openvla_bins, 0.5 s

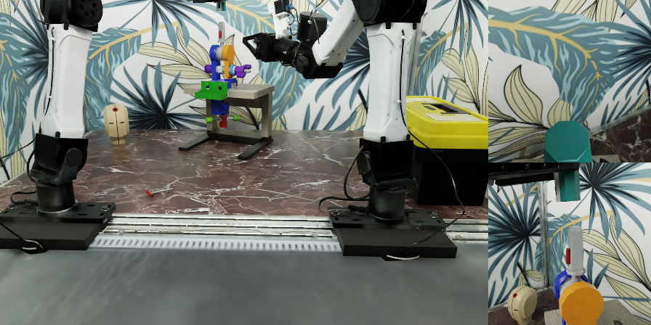R 22 -322 1038, -75 -39 53, 64 -24 73, 44. L -66 -449 1060, 44 -8 90, 90 13 -42, 36. Camera 354, 0 -95 -32

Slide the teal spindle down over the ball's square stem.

128 128 128 128 128 128 119 128 128 129 128 128 128 0
